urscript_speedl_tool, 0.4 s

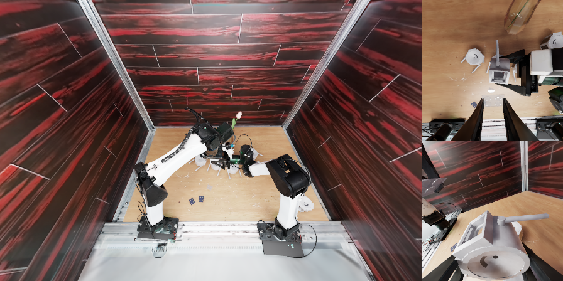R 23 658 392, -99 9 12, 15 31 94, 72. L -1 556 353, 1 94 33, 100 1 -5, 32. Camera 795, 0 78 63, 100 1 0

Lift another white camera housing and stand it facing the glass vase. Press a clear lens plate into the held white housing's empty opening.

speedl(in_tool([-0.005, -0.014, 0.027, 0.12, 0.01, 0.04]), a=5) # right
rq_move(172) # right
speedl(in_tool([0.000, 0.000, 0.000, 0.00, 0.00, 0.00]), a=5) # left
rq_move(197) # left
